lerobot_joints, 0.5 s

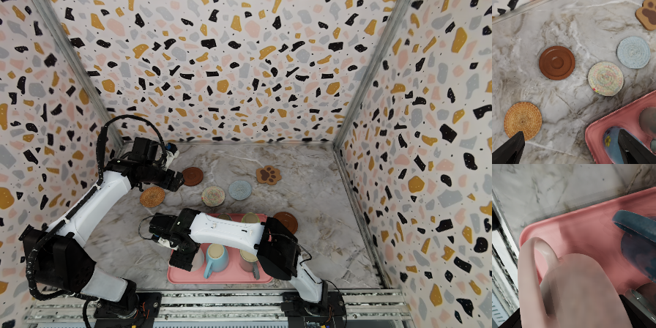R joints 72 122 106 -67 -2 -2, 133 117 95, 3 14 -99, 96 -27 -1, 79. L joints -13 88 79 -48 7 10, 374 198 207, 51 -24 -82, -43 -90 0, 91. Camera -137 -56 886, 65 -2 -76, -1 -100 2
{"right_j1.pos": 72.1, "right_j2.pos": 121.7, "right_j3.pos": 106.4, "right_j4.pos": -67.1, "right_j5.pos": -1.8, "right_j6.pos": -2.2, "right_grip.pos": 86, "left_j1.pos": -13.3, "left_j2.pos": 87.6, "left_j3.pos": 78.7, "left_j4.pos": -48.2, "left_j5.pos": 6.8, "left_j6.pos": 10.3, "left_grip.pos": 99}

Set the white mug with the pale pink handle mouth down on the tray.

{"right_j1.pos": 71.9, "right_j2.pos": 119.1, "right_j3.pos": 92.6, "right_j4.pos": -48.8, "right_j5.pos": -1.7, "right_j6.pos": -2.4, "right_grip.pos": 42, "left_j1.pos": -13.3, "left_j2.pos": 87.6, "left_j3.pos": 78.7, "left_j4.pos": -48.2, "left_j5.pos": 6.8, "left_j6.pos": 10.3, "left_grip.pos": 100}
